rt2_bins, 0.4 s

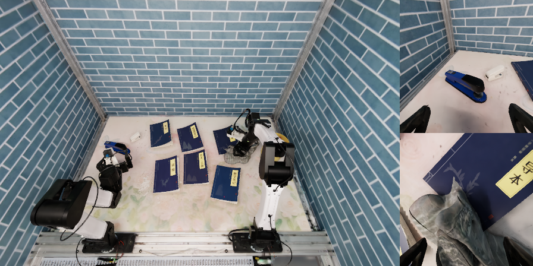R 441 -288 63, 17 25 -95, 82 -58 0, 94. L 353 346 118, 93 32 -17, 32 -95 -3, 94. Camera -134 -58 887, 64 -1 -77, -1 -100 1

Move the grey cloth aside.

0 128 128 128 128 128 128 0 128 128 128 128 128 128 0
